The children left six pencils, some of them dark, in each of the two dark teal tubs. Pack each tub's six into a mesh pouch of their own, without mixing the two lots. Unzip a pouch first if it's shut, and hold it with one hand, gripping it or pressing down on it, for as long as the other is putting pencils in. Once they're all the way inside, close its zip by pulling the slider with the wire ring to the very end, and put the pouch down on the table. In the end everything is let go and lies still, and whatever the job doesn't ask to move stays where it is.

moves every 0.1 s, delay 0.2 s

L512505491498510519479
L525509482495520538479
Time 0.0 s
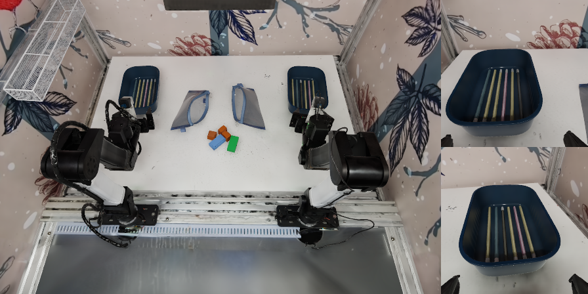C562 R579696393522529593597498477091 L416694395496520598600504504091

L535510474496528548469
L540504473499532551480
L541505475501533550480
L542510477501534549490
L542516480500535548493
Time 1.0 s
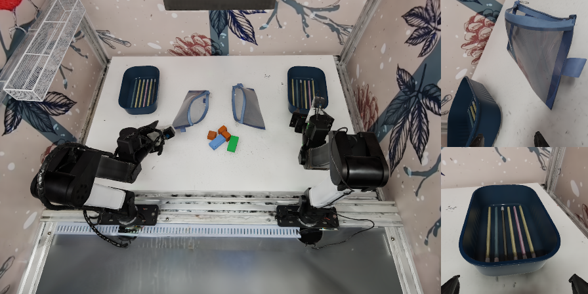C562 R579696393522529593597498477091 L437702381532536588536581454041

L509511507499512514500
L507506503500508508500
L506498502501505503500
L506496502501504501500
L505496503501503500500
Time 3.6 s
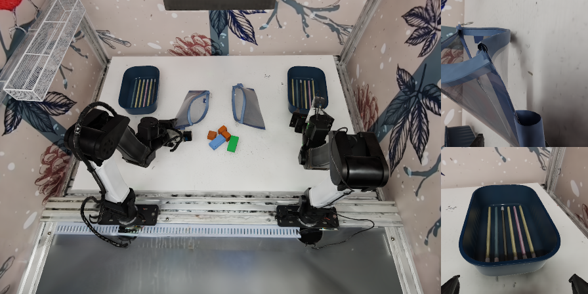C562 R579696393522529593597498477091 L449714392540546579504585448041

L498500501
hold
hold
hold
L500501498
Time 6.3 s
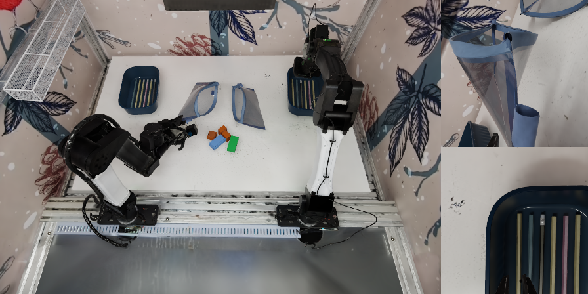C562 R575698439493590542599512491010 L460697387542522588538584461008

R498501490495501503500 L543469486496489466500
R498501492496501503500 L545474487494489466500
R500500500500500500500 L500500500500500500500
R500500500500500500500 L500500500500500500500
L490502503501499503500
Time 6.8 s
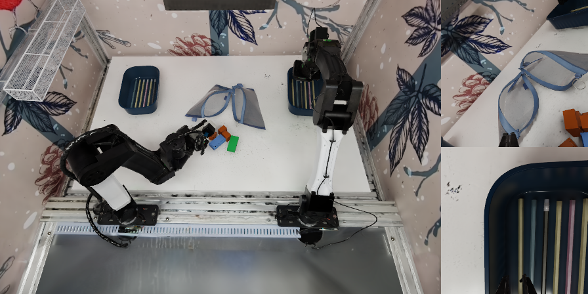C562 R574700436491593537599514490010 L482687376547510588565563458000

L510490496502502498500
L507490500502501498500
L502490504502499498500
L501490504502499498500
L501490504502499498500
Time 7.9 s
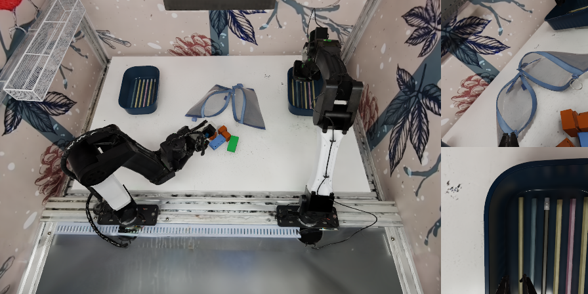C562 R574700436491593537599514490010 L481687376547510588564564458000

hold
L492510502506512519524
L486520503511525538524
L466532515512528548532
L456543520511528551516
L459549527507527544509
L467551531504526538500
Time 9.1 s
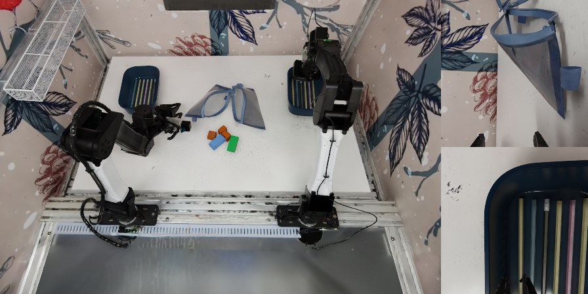C562 R574700436491592537599514490010 L455701402556530577499593464039

L506513491497506502500
L504513492496505501500
L504514493496504501500
L503513493496503500500
L502511495496502500500
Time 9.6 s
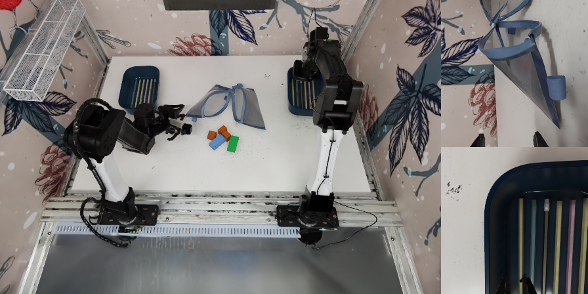C562 R574700436491592537599514490010 L457703401561532573492594466039

L501506496
L500503498
L499502499
hold
hold
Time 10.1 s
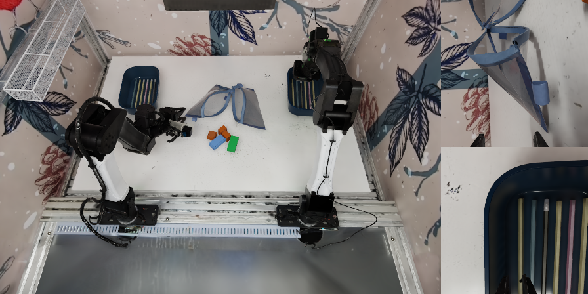C562 R574700436491592537599514490010 L458706400563534570491592463039

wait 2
L502515503499498502500
L505528508498497503500
L509528514499497503500
L514514522502497502500
L517495528507498501500
L517496526505498500500
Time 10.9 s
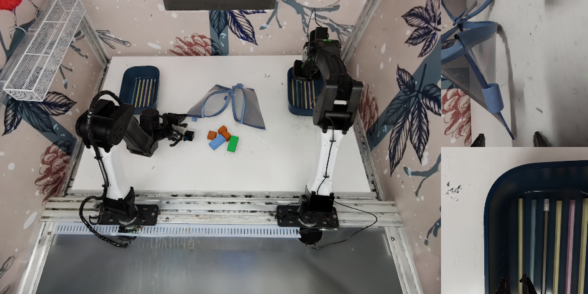C562 R574700436491592537599514490010 L458716400561541568489589456039

L511496518504498500500
L505496512502498500500
L502496507
L502496506
L501496506
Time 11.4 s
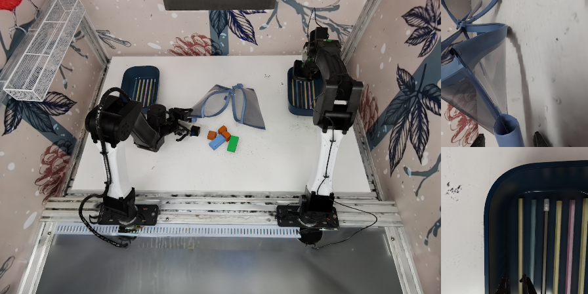C562 R574700436491592537599514490010 L463716406562538569488591460039

L501496506
L501497505
L502497503
L501499502
hold
hold
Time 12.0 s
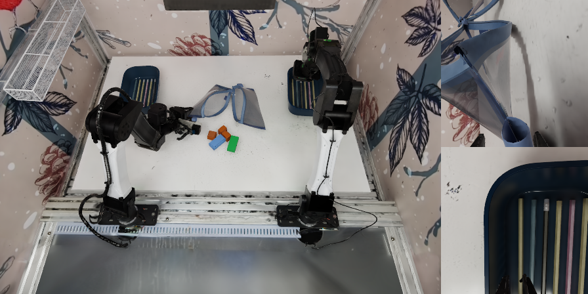C562 R574700436491592537599514490010 L463715407561538570489591461039

hold
hold
hold
L500493502500497494487
L500486503500495489487
L499483503500493486480
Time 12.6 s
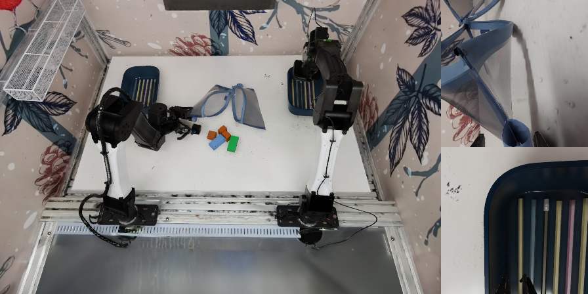C562 R574700436491592537599514490010 L463715407560537570489591460037

L497485502499492486486
L495484501498490486477
L492487498496487487482
L490489493494486488484
L487490489494485489484
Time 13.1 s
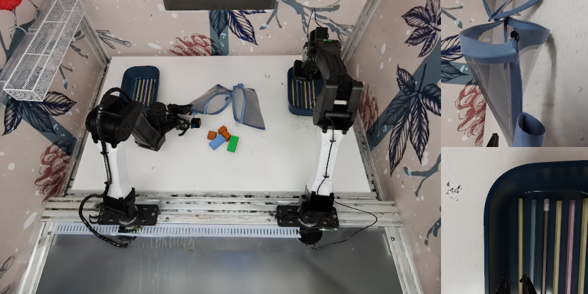C562 R574700436491592537599514490010 L464709410560528575507592460017

L483485484493486488484
L480481481492487487490
L479471478492486482490
L482461477493484479490
L500457472494484475490
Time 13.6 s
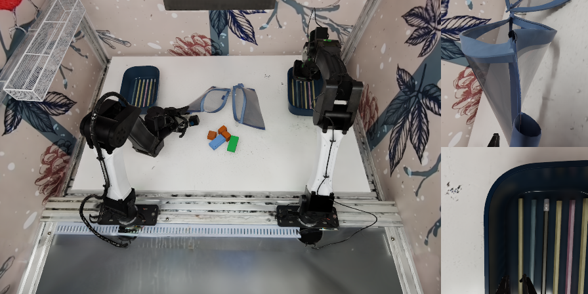C562 R574700436491592537599514490010 L460705404553527581526585454016

L516458467495485474490
L533467462493487473490
L535473462492486472490
L537481465490485473490
L537488468489485473490
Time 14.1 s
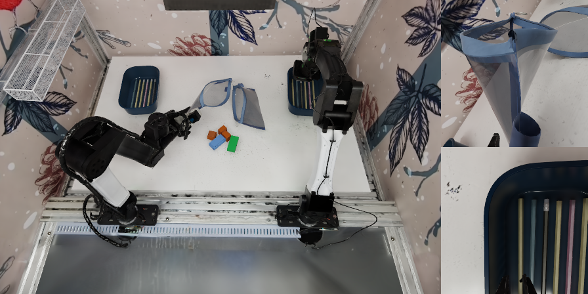C562 R574700436491592537599514490010 L468690391549520585554569453016

L538492472489484474490
L540488477490483473490
L542493479491481473490
L542500478491481475490
L543506477491481477490
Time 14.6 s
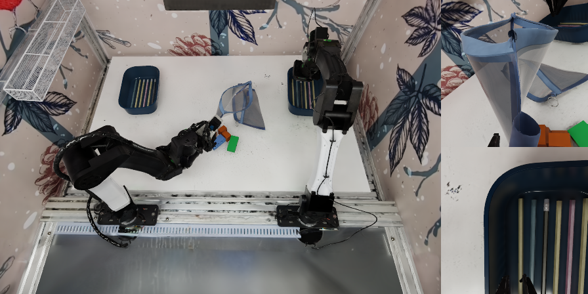C562 R574700436491592537599514490010 L491687374547518586575542450015

L546508476492482479490
L546506476494488483490
L542503479496490486490
L520499490498492491490
L505499498499493495490
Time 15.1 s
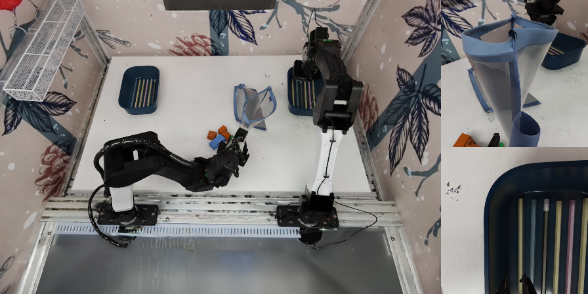C562 R574700436491592537599514490010 L516689361541516590589515456015

L493501502500494499490
L492501504500495501490
L494501503500497502490
L495501502500497502490
L496500502
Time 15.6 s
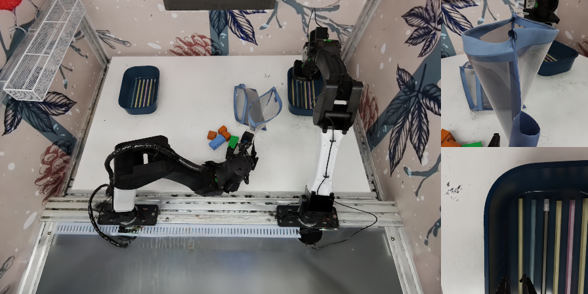C562 R574700436491592537599514490010 L521689358538515591592507460015

L497499502
L499498501
L500498501
L500498501
L500498501
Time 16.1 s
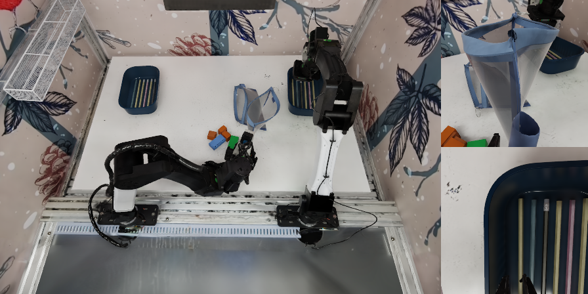C562 R574700436491592537599514490010 L519689358536516592592509462015

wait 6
R499513502505501500500
R498527504510501501500
R498540497506501501500
R499534498504501501500
R499517508505501501500
R499516509503501501500
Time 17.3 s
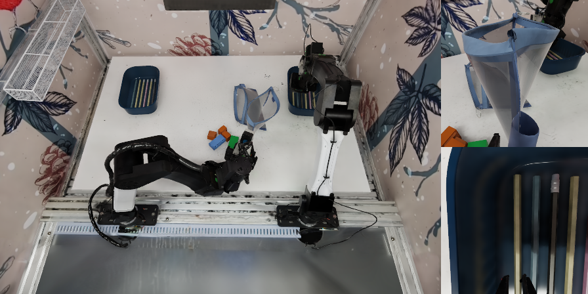C562 R574714432491593535598514489010 L519689359536516592592509463015

R499519505
R499525500497501501500
R499523498496501501500
R499517497497500501500
R499510498
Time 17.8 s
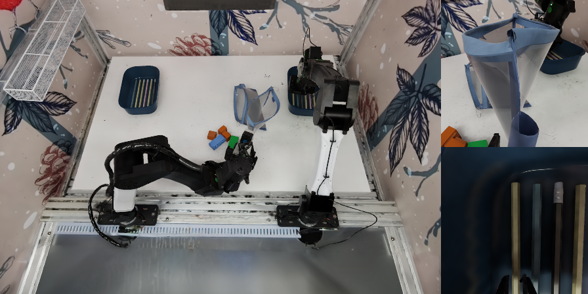C562 R574718434491592538598514489010 L519689359536516592592509463015

R499506499
R499506499
R499506499
R499506498
R499506498
R499506498
R498505497
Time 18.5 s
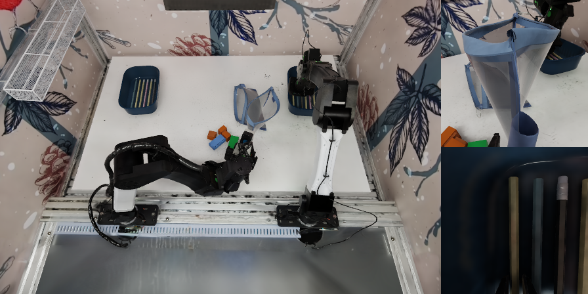C562 R574720434491592537598514489010 L519689359536516592592509463015

R498504497
R499504497
R499504497
R499504497
R499504497
R499504497
R499504496
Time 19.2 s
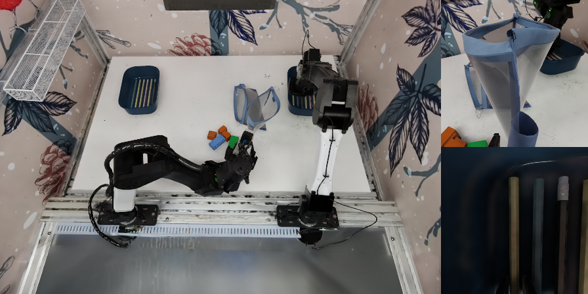C562 R574720435491592538598514489010 L519689359536516592592508463015

R499504496
R500504497
R500504496
R500504496
R500504496498501500490 L497500500503500500490
R500504496498501500490 L493499501506500500490
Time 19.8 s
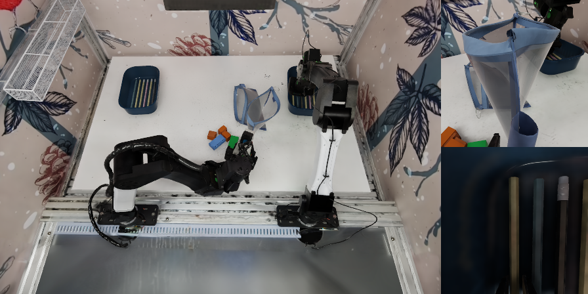C562 R574720435490592538598515489010 L519689359536516592592508463015

R499485486492501501494 L493501501505500501490
R498467475487501501494 L493505500503500502490
R500437485492504501494 L496507500502500503490
R502411502501508501494 L497509499501500503490
R499400493507513502494 L497511499500500504490
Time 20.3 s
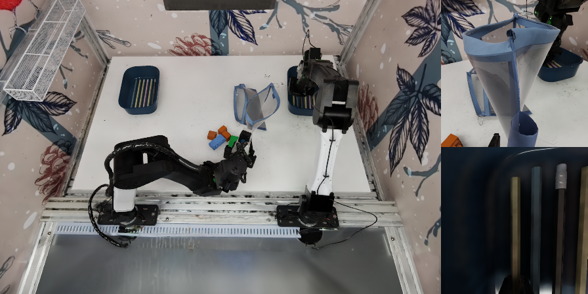C562 R574718432489594532598515487006 L519686359537510592592507462015

R496400473507517502494 L496513499500500504490
R493405450504519502494 L497512499500499504490
R492403446505521502494 L498510500500499503490
R490406446507521501494 L499508500
R490412444506522501494 L499506500
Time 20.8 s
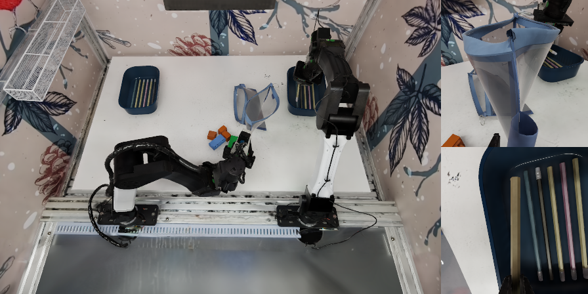C562 R572691425491594534594520471006 L518687359537510592592509462015

R483423441505520500494 L499503500
R476432439504518500494
R464448436501513500494
R457460436499510500494
R453474437496507499494
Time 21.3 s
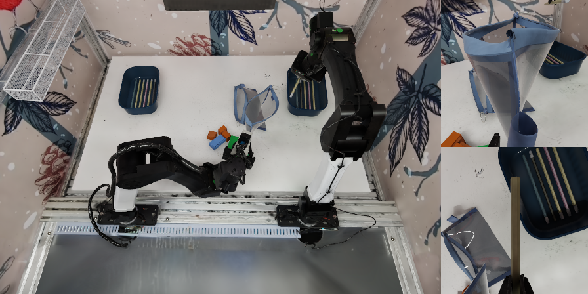C562 R562665406495592540586524454006 L518689359536510593592510463015

R452484438494505499494
R453489440494503499494
R454489443495501499494
R461486452498499499494
R467484461501498499494
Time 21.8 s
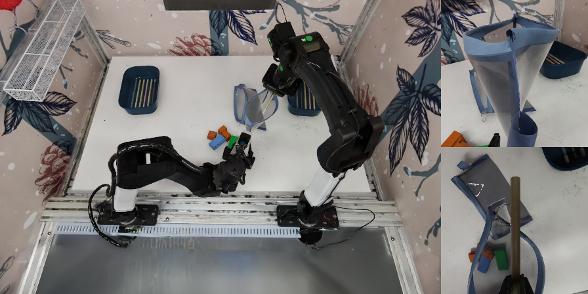C562 R536662384494596529586520453006 L518689359536510593592510463015

R486483476503500499494
R500482488505502499494
R510481496506504499494
R511481499506503499494
R511481499506502499494
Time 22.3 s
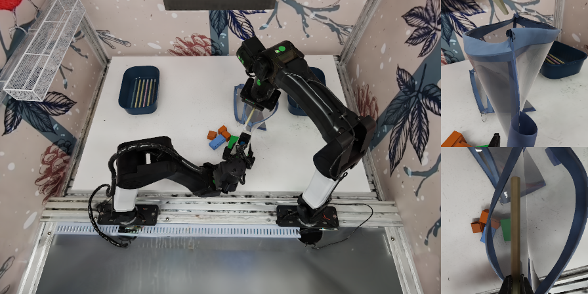C562 R521663372492597522588517456006 L518689359536510593592510463015

R511481499507502499494
R509481499507501500494
R506483500506501501494
R503490501503501500494
R500498502
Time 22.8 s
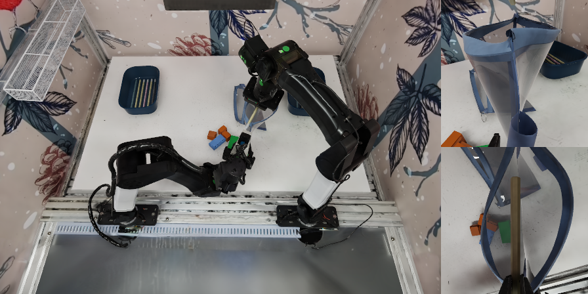C562 R524660372494596526588518455006 L518689359536510593592510463015

R499504501
R498505501
R498505501
R498505501
R498504502
R499504501
R499502501
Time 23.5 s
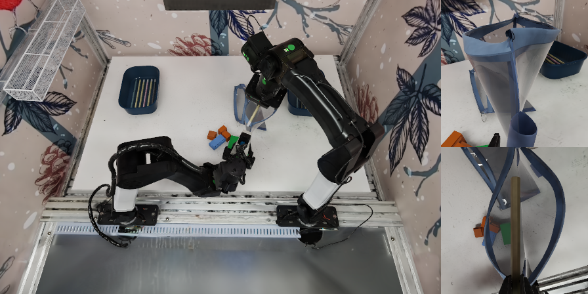C562 R525657372494596529587519455006 L518689359536510593592510463015

hold
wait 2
R497512504495497504494
R494524508490494507494
R496534512486493507494
R498539514484493506494
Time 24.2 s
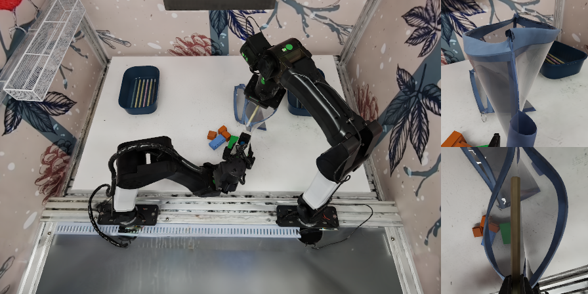C562 R524659372493596526587518454006 L518689359536510593592510463015

R499533519488493505494
R500526523491494504494
R500518527498495502494
R499512530504496500494
R498509522508497498494
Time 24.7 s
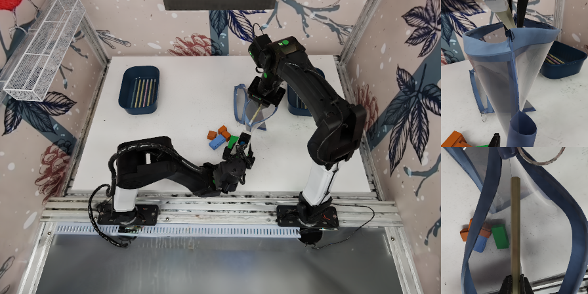C562 R527672380490599509587513453006 L518689359536510593592510463015

R498509515511497495494
R499512507512498493494
R498514500512498491494
R498510499514498492494 L500495500
R497507500514499493494 L500493500
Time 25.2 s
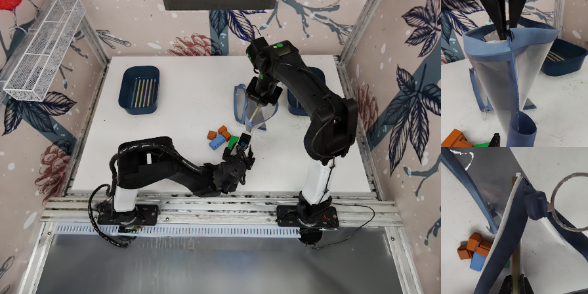C562 R528679386495599515589511455006 L517690359535512593592512463015

R498506496512499494494 L500494500
R497507492510498494494 L500495500
R498503493507499496494 L500495500
R499498497506499498494 L500496500
R500494500505500501494 L500496500
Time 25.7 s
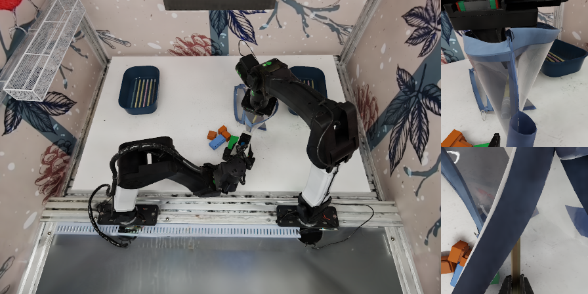C562 R527686383506597523591504459006 L518690359536511593592511463015

R500494499504500501494 L500496500
R500493498503500501494 L500496500
R500493498503500501494 L500496500
R500494498 L500498500
R500497498
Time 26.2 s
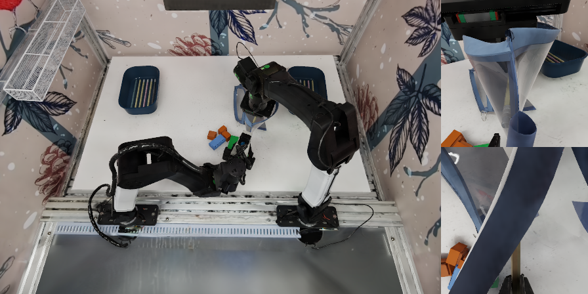C562 R526686383507597525591504460006 L518689359536511593592511463015

hold
hold
hold
hold
hold
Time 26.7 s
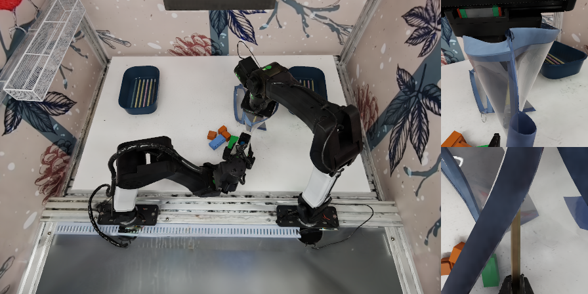C562 R526685382506596527591506460006 L518689359536510593592510463015

R503501499500500500514
R507501497500500500505
R507500498500500500508
R505498500
R503497502
R503498501
R503498501
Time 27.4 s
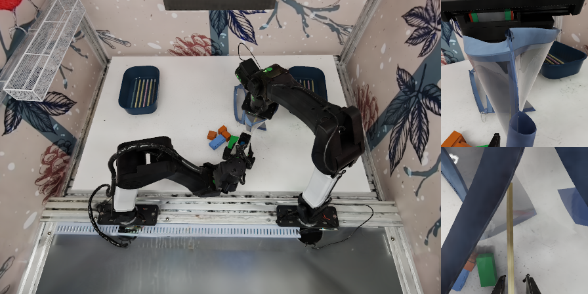C562 R527686381506596527591505460016 L518689359536510593592510463015

R504498502
R506481492494500502500
R509464482489500505500
R506440498495497509500
R501429513503494512500
R514438533510493510500
R527454545513492507500
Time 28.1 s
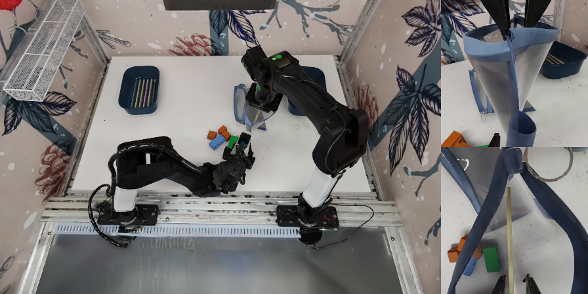C562 R529672382500596527590511459016 L518689359536510593592510463015

R542482554511491502500
R545498562510489499500
R541521565507486497500
R538536566505484495500
R534548562502482495500
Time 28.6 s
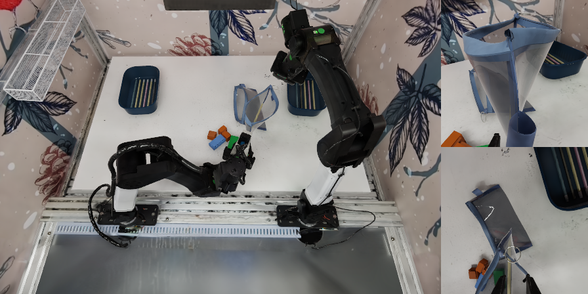C562 R547657399495590542590522463016 L518689359536510593592510463015

R533556559500482494500
R532562556498482494500
R532563554498483494500
R532555557501485496500
R532547561504488497500
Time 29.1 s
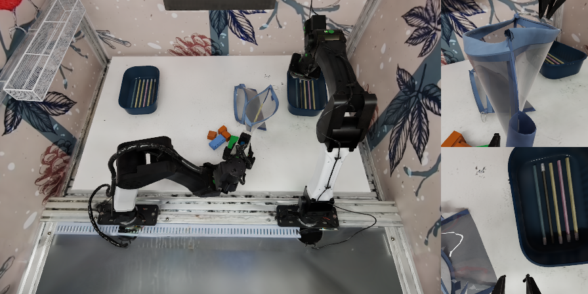C562 R566678417497593537596513475016 L518689359536510593592510463015

R522539546504491499500
R512537529502493500500
R501525513500494501500
R496516509500495502500
R494514507500496502500
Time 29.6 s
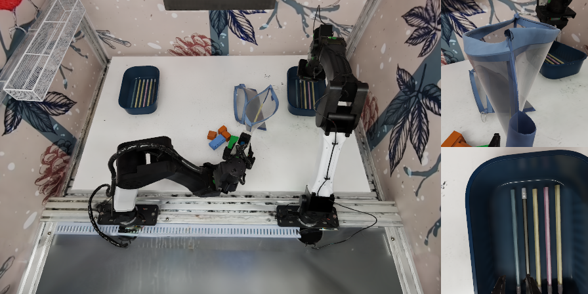C562 R579695431499593536598508483016 L518689359536510593592510463015

R495514506499497503500
R495514506499497503500
R495514505499498503500
R495512505499498502500
R497505504
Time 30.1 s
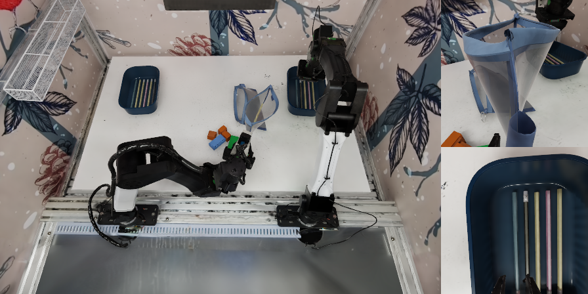C562 R579697432498593536599508485016 L518689359536510593592510463015

R499499504
R499495503
R500495503
R500498501
hold
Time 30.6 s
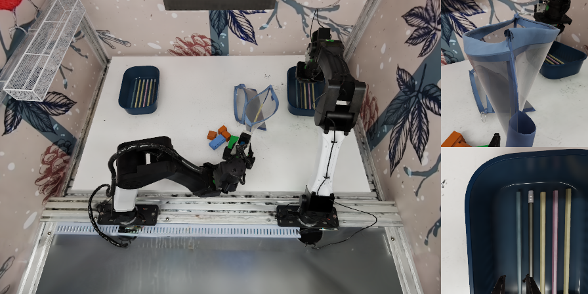C562 R578699433496594535599509487016 L518689359536510593592510463015

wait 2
R499514504506500500500
R497527508511500499500
R496541500507499499500
R496534498505499500500
R497516507506500500500
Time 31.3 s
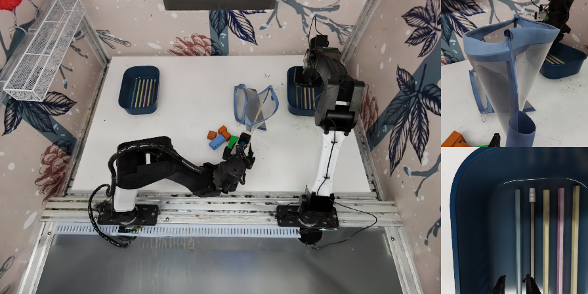C562 R578709432496594535599509487016 L518689359536510593592510463015

R497515509504500500500
R497515506501500500500
R496521501498500500500
R496517498497500500500
R496508499
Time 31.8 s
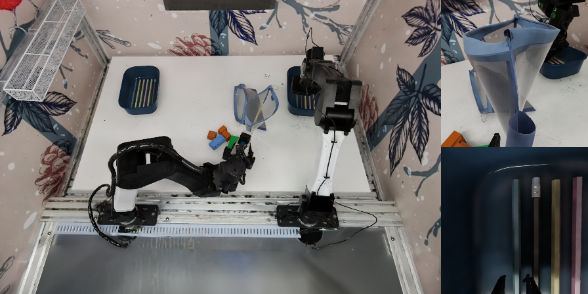C562 R578718433496593538599509487016 L518689359536510593592510463015

R496503500
R496503500
R497503500
R496502500
R497503500
R497503499
R499502499
R500502498
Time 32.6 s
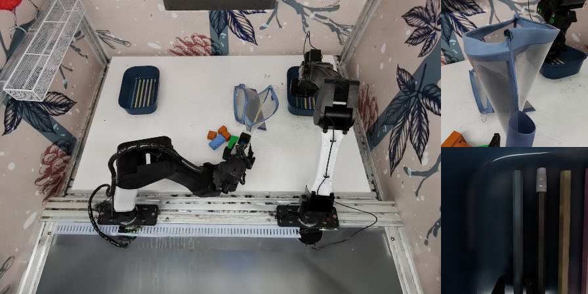C562 R577721433496593536599509488016 L518689359536510593592510463015

R500502498
R500502498
R500502498
R500502498
R500502498
R500502498
R500502498
R500502498499500500484
R500502498499500500484
R500502498499500500494
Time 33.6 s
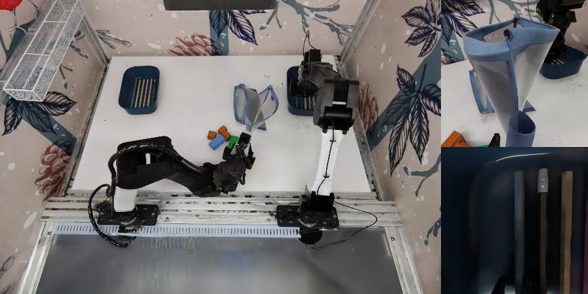C562 R577721433496593536599509487011 L518689359536510593592510463015

R500502498499500500494
R500502498499499500494
R499484488494500501494
R499466477489500501494
R499438486494503502494
R499414501502507502494
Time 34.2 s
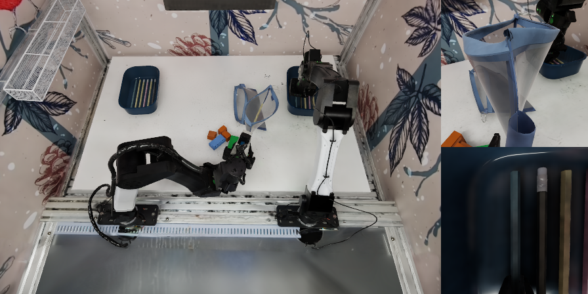C562 R577720432496594534599509487006 L518689359536510593592510463015

R493406489506511503494
R487407468506514504494
R483415443503517505494
R482418436503518505494
R484423437503520505494
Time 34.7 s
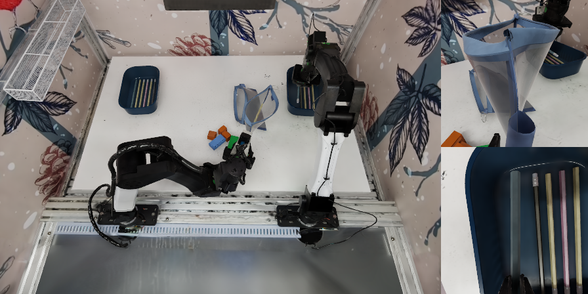C562 R573698427495594532597512478006 L518689359536510593592510463015

R486429439503521505494
R483435438502520505494
R479441436501519504494
R469450436499516503494
R462458437498513503494
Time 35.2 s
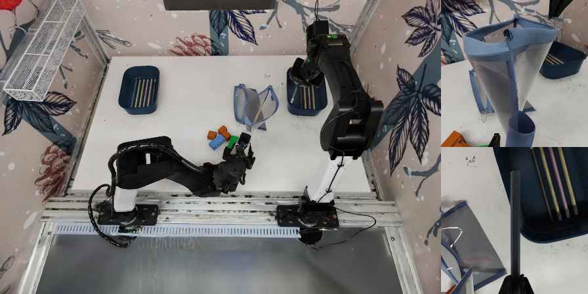C562 R563672406496593536589520459006 L518689359536510593592510463015

R455472440495509503494
R452482443494506502494
R452489448494503501494
R453491453494501501494
R462490462496500500494
